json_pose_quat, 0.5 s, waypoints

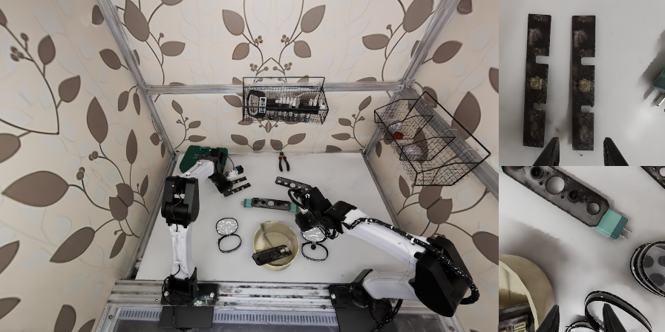R 248 -124 113, 40 23 -88, 41 -91 -5, 34. L 451 196 53, 18 -25 -95, -87 -50 -3, 37. Camera -145 48 887, 66 4 -75, 1 -100 -4
{"right": {"position": [0.248, -0.124, 0.113], "rotation": [0.074, -0.950, -0.200, -0.229], "gripper": 0.034}, "left": {"position": [0.451, 0.196, 0.053], "rotation": [0.066, 0.853, -0.497, 0.143], "gripper": 0.037}}

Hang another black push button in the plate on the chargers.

{"right": {"position": [0.200, -0.161, 0.094], "rotation": [0.038, -0.968, 0.034, -0.245], "gripper": 0.035}, "left": {"position": [0.450, 0.196, 0.053], "rotation": [0.066, 0.853, -0.497, 0.144], "gripper": 0.038}}
